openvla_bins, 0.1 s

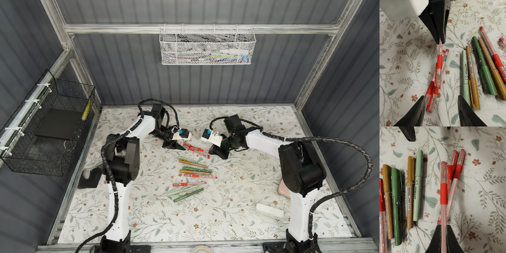R 101 117 980, -60 37 71, 32 -71 63, 8. L -26 81 971, 76 45 48, -25 87 -42, 45. Camera 877, -1 -64 -77

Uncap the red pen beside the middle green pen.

128 128 128 128 129 129 11 132 128 128 129 127 127 122
